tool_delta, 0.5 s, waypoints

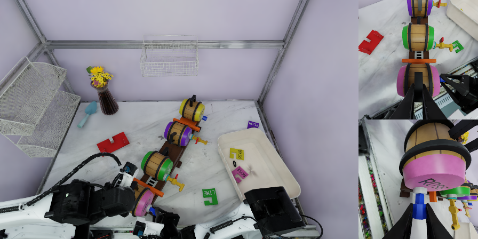R -83 778 194, -49 49 73, 35 -65 67, 21. L -168 671 234, 26 81 53, 90 1 -45, 14. Camera 884, 0 77 64, 100 0 0

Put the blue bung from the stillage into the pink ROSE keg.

R521502509500504505479 L496513500493497497486
